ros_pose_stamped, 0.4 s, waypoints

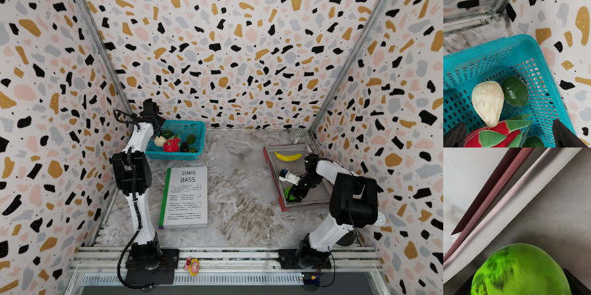R 267 -315 35, -5 26 -96, 74 -64 -21, 76. L 582 392 169, 63 24 -73, 75 -44 50, 83. Camera -136 54 862, 65 -2 -76, 0 -100 2
right_pose: {position: {x: 0.2671, y: -0.3149, z: 0.0345}, orientation: {x: -0.904, y: -0.407, z: -0.033, w: 0.129}}
right_gripper: {position: 0.0757}
left_pose: {position: {x: 0.5820, y: 0.3922, z: 0.1691}, orientation: {x: 0.770, y: 0.524, z: 0.355, w: 0.084}}
left_gripper: {position: 0.0832}

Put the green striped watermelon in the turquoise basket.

right_gripper: {position: 0.0658}
left_pose: {position: {x: 0.5829, y: 0.3927, z: 0.1661}, orientation: {x: 0.770, y: 0.524, z: 0.353, w: 0.082}}
left_gripper: {position: 0.0843}
